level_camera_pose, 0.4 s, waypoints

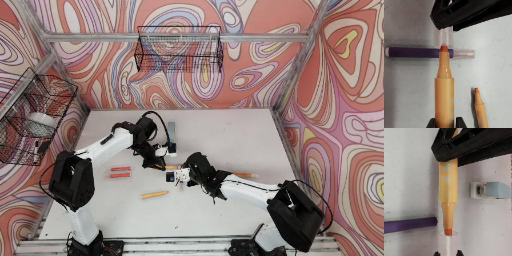R -35 768 411, -51 63 59, -2 -70 72, 14. L -125 768 416, 50 85 -15, 1 -19 -98, 15. Camera 878, 0 77 63, 100 0 0
R491692353449563559498430572014 L469692354550585485501481402015

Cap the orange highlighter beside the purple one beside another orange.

R483690352445560559499429571009 L471691354554583484499482402010
